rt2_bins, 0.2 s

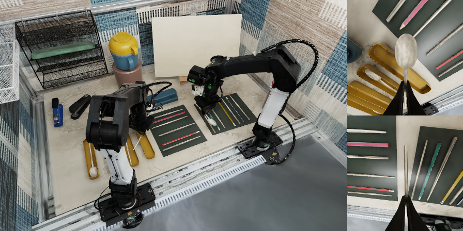R 216 -139 74, 2 8 -100, 5 -100 -8, 5. L 235 154 61, 2 -5 -100, -72 -70 2, 5. Camera -382 294 851, 61 -28 -74, -42 -91 0

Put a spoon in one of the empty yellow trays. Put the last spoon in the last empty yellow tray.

0 129 150 129 131 128 128 255 127 138 128 127 127 142 255
